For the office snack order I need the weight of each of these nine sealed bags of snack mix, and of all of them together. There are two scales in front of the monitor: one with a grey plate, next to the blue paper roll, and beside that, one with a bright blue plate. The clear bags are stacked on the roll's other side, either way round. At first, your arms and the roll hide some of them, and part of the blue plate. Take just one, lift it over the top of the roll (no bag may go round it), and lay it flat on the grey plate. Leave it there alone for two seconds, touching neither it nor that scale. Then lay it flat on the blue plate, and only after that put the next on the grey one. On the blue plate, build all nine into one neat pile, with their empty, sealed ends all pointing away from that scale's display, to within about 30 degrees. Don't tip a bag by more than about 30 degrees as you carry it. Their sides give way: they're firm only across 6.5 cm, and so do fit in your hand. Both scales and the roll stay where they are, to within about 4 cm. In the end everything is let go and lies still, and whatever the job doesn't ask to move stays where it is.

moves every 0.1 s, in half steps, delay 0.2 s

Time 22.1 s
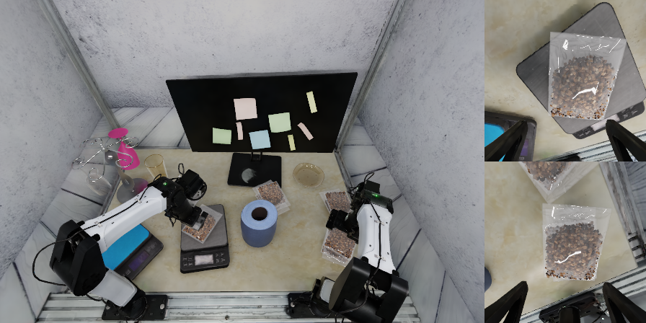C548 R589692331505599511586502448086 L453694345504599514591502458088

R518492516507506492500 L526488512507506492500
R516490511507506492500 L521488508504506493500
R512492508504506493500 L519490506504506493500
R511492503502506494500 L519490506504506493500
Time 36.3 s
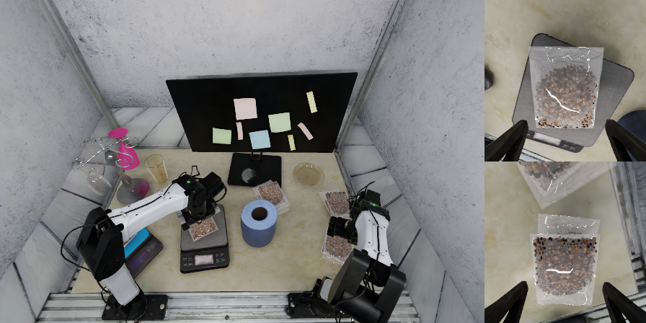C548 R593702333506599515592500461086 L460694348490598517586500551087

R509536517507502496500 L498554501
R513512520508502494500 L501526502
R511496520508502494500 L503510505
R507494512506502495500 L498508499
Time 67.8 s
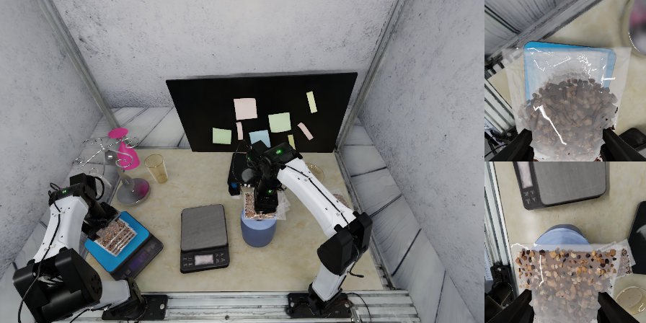C548 R515667345483598501501499600060 L380687334484598509549500587060

R473498500504488501490 L502514499
R448498501506476502490 L503530497
R398500505510450501490 L503530497
R365510512513428500490 L506526493
R351522516516414501490 L503512497
R356528513520408502490 L503510497
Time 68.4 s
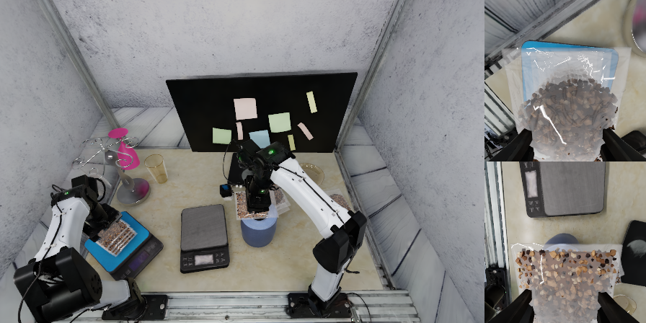C548 R504664344479598503486494599059 L380690335483598509549500587060

R369528513522408504490 L504510493498500499529
R371528514525406507490 L507510492498500499529
R371552512521406506490 L504508493498500499525
R372576508518408503490 L504504493
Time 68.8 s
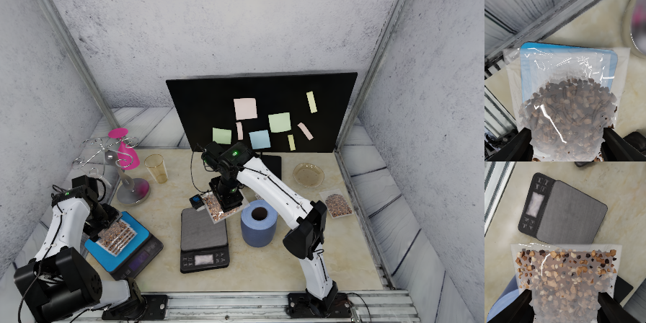C548 R480666346475597503445483582059 L379690335483598510549500587074

R403626504507422492490 L505482491498498499500
R431662500496436480490 L508460488495498496500
R476682497484460468490 L502440494498498499500
R493684502481478465490 L497426503502500501500
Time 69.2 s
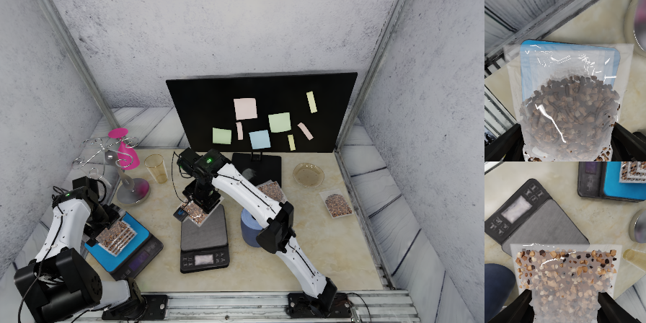C548 R461676348472596500418476551059 L380690334483598509549500587087

R506650500482488470490 L498450499
R509616498488494478490 L502476494
R508568500493494488490 L505494491494500498500
R508536500498496493490 L504496493
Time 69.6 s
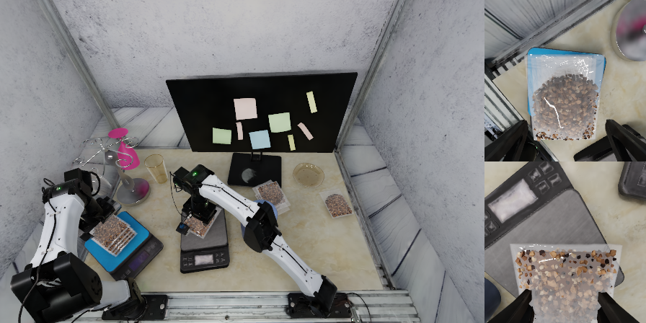C548 R459701347487598488410494543060 L379681335482598512549498587087

R503518503 L503496497
R506516502 L501496498
R506512502499496496528 L500496500
R506512502499496496528 L499496502
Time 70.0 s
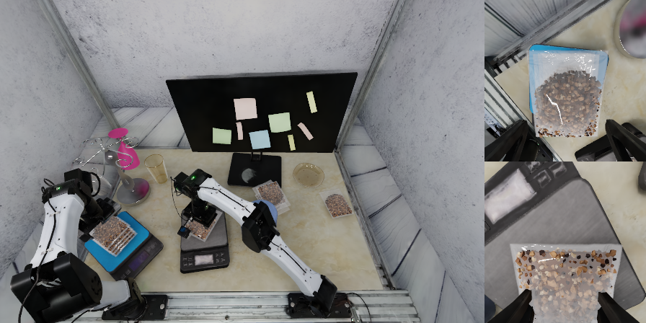C548 R459707347490598486410497543060 L380681334483598510549499587087

R506510502499498496525
R509518498498498493500
R511520499498500493500
R509520498498500493500
